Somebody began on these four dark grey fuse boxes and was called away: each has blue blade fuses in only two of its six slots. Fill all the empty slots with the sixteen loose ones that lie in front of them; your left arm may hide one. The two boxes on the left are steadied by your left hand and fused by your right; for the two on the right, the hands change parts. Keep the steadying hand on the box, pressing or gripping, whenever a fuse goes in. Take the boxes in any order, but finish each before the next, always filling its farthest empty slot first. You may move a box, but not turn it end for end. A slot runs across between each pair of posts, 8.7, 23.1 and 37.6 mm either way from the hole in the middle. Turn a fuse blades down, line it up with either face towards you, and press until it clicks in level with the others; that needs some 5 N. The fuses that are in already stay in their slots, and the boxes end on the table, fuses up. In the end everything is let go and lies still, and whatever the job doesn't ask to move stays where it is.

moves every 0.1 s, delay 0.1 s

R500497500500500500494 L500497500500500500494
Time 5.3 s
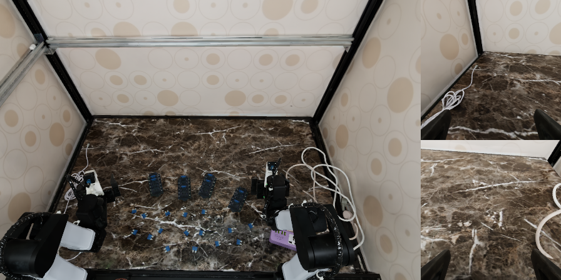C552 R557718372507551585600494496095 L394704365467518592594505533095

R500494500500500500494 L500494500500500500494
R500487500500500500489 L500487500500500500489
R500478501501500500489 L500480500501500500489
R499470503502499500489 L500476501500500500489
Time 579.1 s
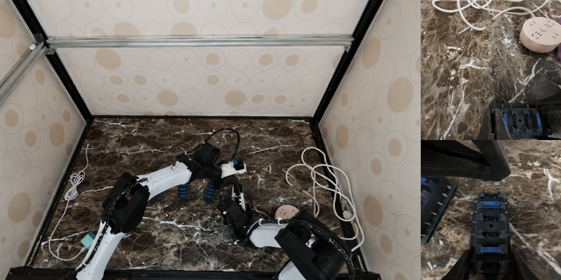C552 R524728348500569572600500501047 L524716369578562503504499400004

L500505499
L500506499
L499506499
L499506499
L500506499
L500505499
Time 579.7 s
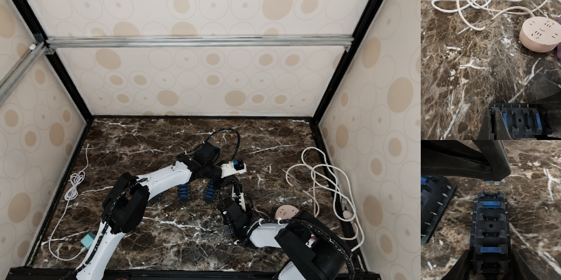C552 R524728348500569572600500501047 L524716369578562502504499400004

L500504499
hold
hold
hold
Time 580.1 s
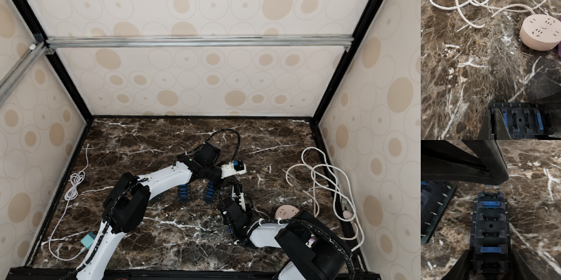C552 R524728348500569572600500501047 L524717369578563502504498400004

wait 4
L500501499
L500501498
L500501498
L500501498
hold
hold
hold
L501498500
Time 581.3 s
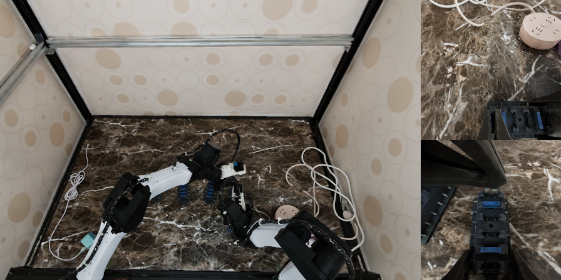C552 R524728348500569572600500501047 L524718368577563502504498400004

L501497501
L501497501
L500498501
L500498500
L500498500
hold
L500498500
L500498501
L500498501
L500498500
L500498500
L501498500
L501498500
L501497500
L501498500
L501497500
L500497500
L500497500
L500497500
L500497500
L500497500
L500498500
L500498500
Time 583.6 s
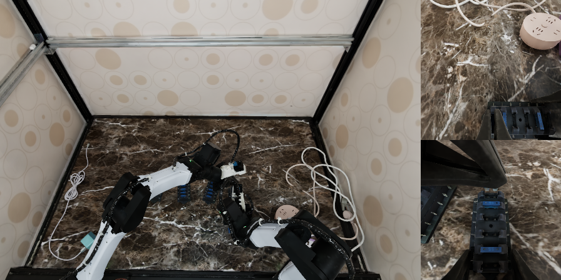C552 R524728348500569572600500501047 L524718368578563502504498400004

L500498500
L500498500
L500498500
L500497500
L500498500
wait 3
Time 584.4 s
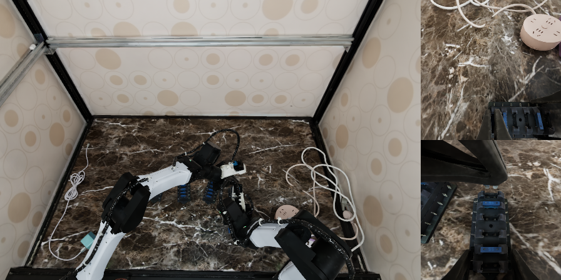C552 R524728348500569572600500501047 L524717369578563503504499400004

hold
hold
L500501499
hold
L501501499
L501500498
L501500498
L501500498500501500500
L502500498
L502500498
L502500498
L501500498
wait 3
L500505500499501501500
L499510499498501502500
L499515499497501502500
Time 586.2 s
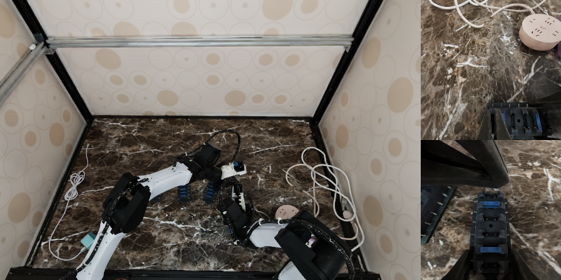C552 R524728348500569572600500501047 L524718368577563502504498400004

L499518499497501502500
L497527498496500504500
L493536495494500507500
L491539495493499508500
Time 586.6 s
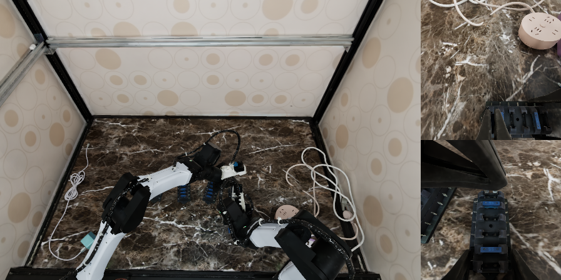C552 R524728348500569572600500501047 L524718368577564501504497400004

L489541496493499509500
L496526500497500504500
L503512502500501500500
L502514503
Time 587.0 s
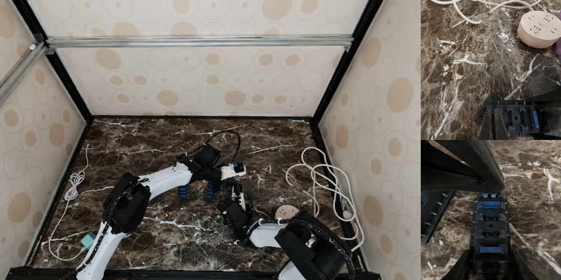C552 R524728348500569572600500501047 L524719367577564501504496400003

L501514503
L501514503
L501514503
L501514503
L502514503
L501513503
L501512502
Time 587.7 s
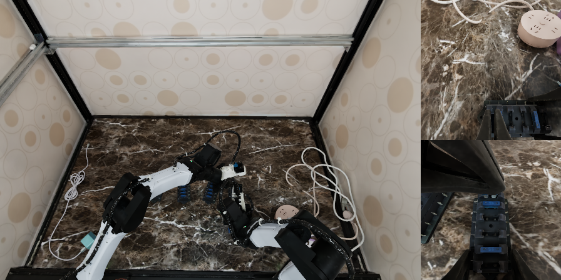C552 R524728348500569572600500501047 L524719367577564500503496400004

L500508502
L499508502
L499508502
L499508502
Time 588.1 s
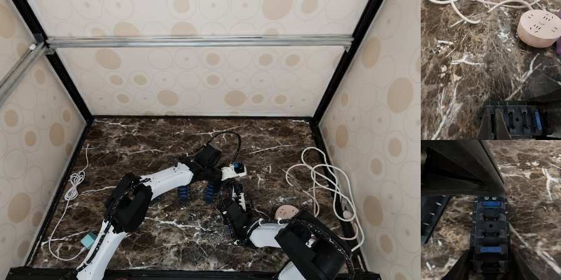C552 R525728348500569573600500500047 L524720367577564499502496400004

L498507502
L498507502
L497507502
L498507501
L498507500
L498507500
L498507500
L497506501
L497506501
L497506501
L498506500
L498506500
L498506500
L497499501
L497492501
L497491502
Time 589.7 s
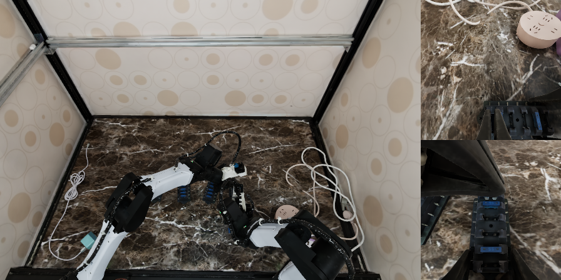C552 R525728348501569573600500499047 L525720367578563499502496400004

L498490503501499501500
L499490503501499499500
L500490503
L500490502
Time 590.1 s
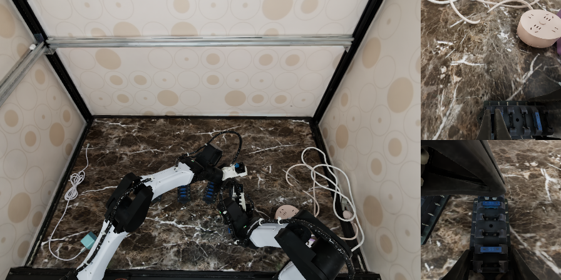C552 R525728348501569573600499500047 L525720367577564499502496400004

L500490502
L500490502
L500490502
L500490502
L500490502
L500490502
L500490502
L500491502
L500491502
L500491502
L500491502
L500492502
L500492502
L500492502
L500492502
L501492502
L501492502
L502492502502500498500
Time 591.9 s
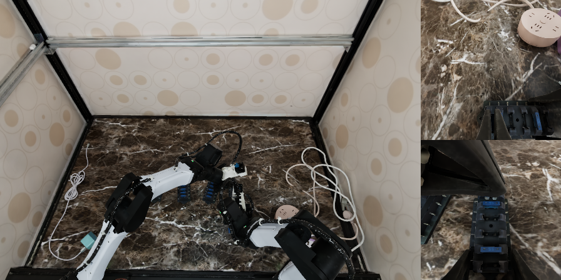C552 R525728348500569572600500500047 L524720367576565499503496400004

L502493502502500498500
L502493502502500498500
L502493502502500498500
L502493502502500498500
L502494502502500498500
R502500500 L502495502502501498500
R503500500 L501498502
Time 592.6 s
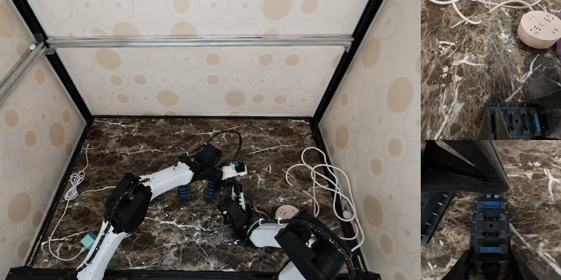C552 R524728348499569572600500501047 L525718367577564500503496400004

R503500500
R503500500 L499508494497501501500
R503500500 L499515488495502503500
R503500500 L499517487495502504500
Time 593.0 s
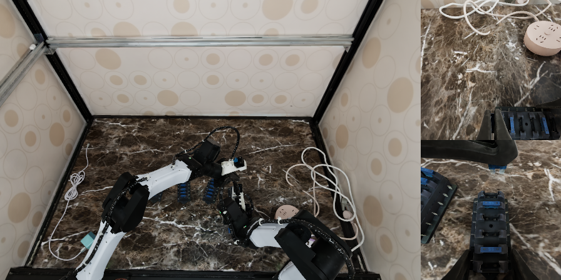C552 R524728348499569572600500501047 L525714371579561505505502400004

R502500500 L499517488495502504500
L497516490495502504500
L497515491495501503500
L498514492496501503500
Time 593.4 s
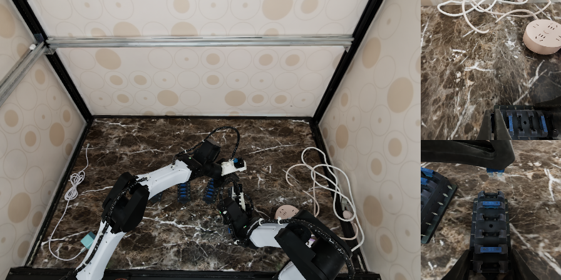C552 R524728348499569572600500501047 L524715371579562504505501400004

L499511494497501502500
L501507496
L502505497
L502504498
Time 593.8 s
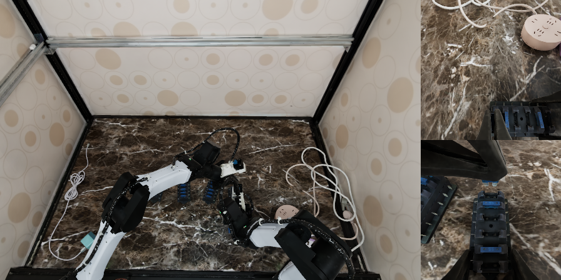C552 R524728348499569572600500501047 L524717369577563503505499400004

L502504499
L501504500
L501503501
hold
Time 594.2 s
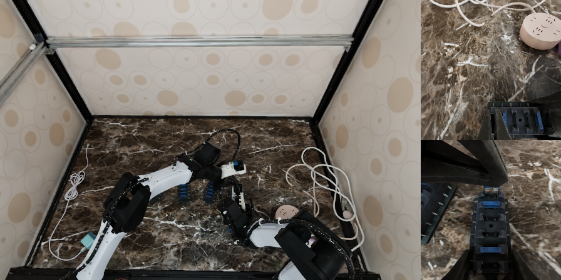C552 R524728348499569572600500501047 L524718369577564501504498400004

L501497502
L501496502
L501496501
L501501501
L501506500500500500500
L501511500499500501500
L500515499
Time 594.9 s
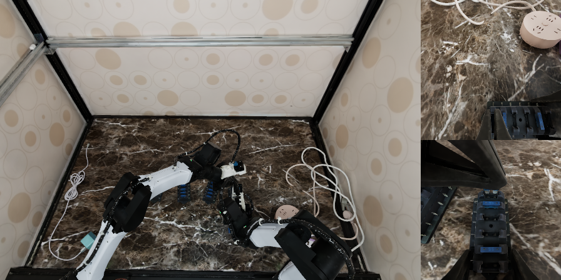C552 R524728348499569572600500501047 L524719368577564501504497400004

L497522497497500504500
L493526495496499506500
L490529495495498508500
L487531495494497509500
